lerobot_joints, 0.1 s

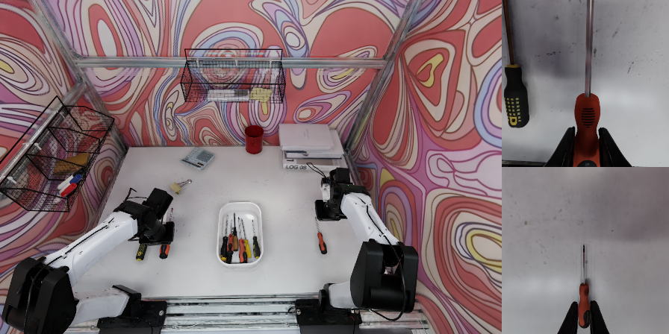R joints -6 82 57 -51 -1 -7, 290 -333 109, 25 0 -97, 0 -100 0, 11. L joints -20 74 47 -56 -4 -23, 215 234 83, 14 3 -99, 8 -100 -1, 21. Camera -122 -57 883, 64 -1 -77, -1 -100 0
{"right_j1.pos": -6.1, "right_j2.pos": 81.9, "right_j3.pos": 57.1, "right_j4.pos": -50.8, "right_j5.pos": -1.2, "right_j6.pos": -6.5, "right_grip.pos": 12, "left_j1.pos": -20.4, "left_j2.pos": 74.1, "left_j3.pos": 47.4, "left_j4.pos": -56.1, "left_j5.pos": -4.2, "left_j6.pos": -23.1, "left_grip.pos": 23}

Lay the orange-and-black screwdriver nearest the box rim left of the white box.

{"right_j1.pos": -6.1, "right_j2.pos": 81.9, "right_j3.pos": 57.1, "right_j4.pos": -50.8, "right_j5.pos": -1.2, "right_j6.pos": -6.5, "right_grip.pos": 12, "left_j1.pos": -6.4, "left_j2.pos": 69.7, "left_j3.pos": 40.3, "left_j4.pos": -48.2, "left_j5.pos": -1.5, "left_j6.pos": -4.8, "left_grip.pos": 0}
